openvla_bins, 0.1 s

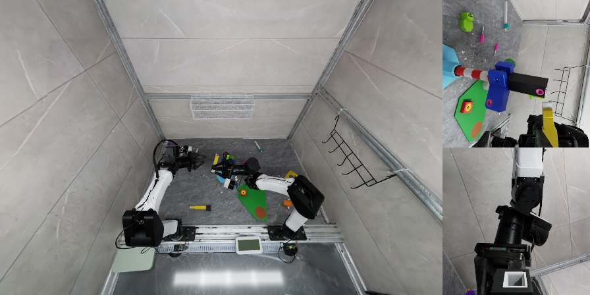R -35 110 688, -98 -6 -19, 16 -80 -58, 27. L -102 70 775, 83 -8 56, 34 -72 -61, 37. Camera 910, 0 -65 -76

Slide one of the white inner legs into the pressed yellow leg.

128 128 128 128 128 128 0 124 129 136 130 120 133 96
